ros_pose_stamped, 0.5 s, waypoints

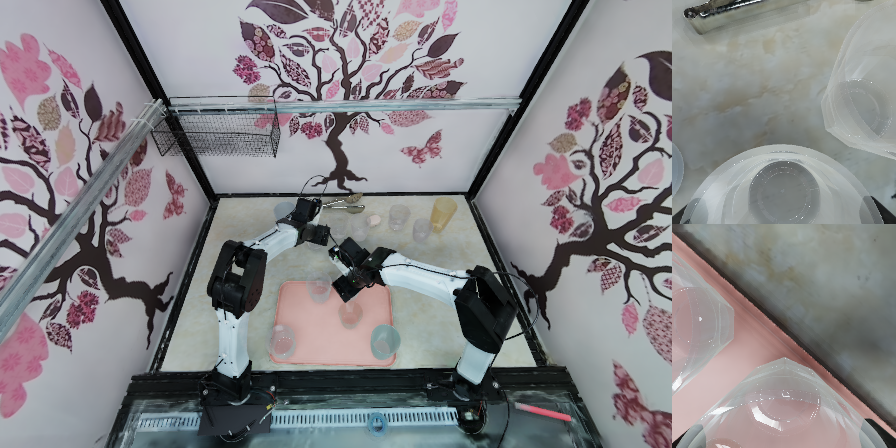R 279 -4 87, 27 23 -93, 65 -76 0, 82. L 494 111 75, 57 -20 -80, -34 -94 0, 83. Camera -115 40 887, 62 -1 -78, -2 -100 -1
right_pose: {position: {x: 0.2789, y: -0.0041, z: 0.0872}, orientation: {x: -0.922, y: -0.343, z: -0.170, w: 0.063}}
right_gripper: {position: 0.0816}
left_pose: {position: {x: 0.4937, y: 0.1112, z: 0.0754}, orientation: {x: 0.935, y: -0.162, z: 0.312, w: 0.054}}
left_gripper: {position: 0.0830}

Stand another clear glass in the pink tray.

right_pose: {position: {x: 0.2771, y: -0.0061, z: 0.0758}, orientation: {x: -0.925, y: -0.341, z: -0.159, w: 0.058}}
right_gripper: {position: 0.0787}
left_pose: {position: {x: 0.4940, y: 0.1121, z: 0.0754}, orientation: {x: 0.934, y: -0.163, z: 0.312, w: 0.055}}
left_gripper: {position: 0.0787}
